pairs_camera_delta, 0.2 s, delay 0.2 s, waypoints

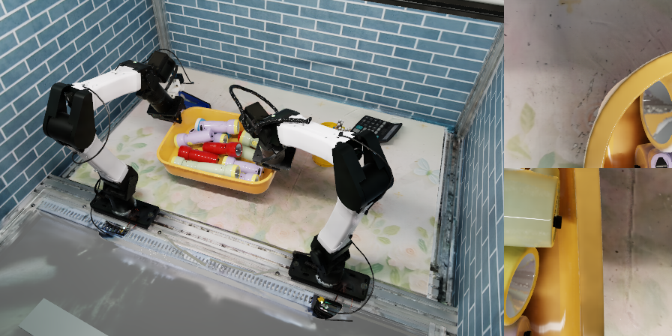R 68 -9 1184, 13 30 95, 94 27 -21, 8. L -229 -148 1316, 29 40 87, 92 13 -37, 8. Camera 992, 0 -70 -72

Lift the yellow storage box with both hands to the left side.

R: position x=-104 y=-6 z=+28 rotation rx=-4.0 ry=+1.8 rz=+5.0 grip=-8 | L: position x=-94 y=-19 z=+43 rotation rx=+0.0 ry=+3.0 rz=+4.7 grip=-8
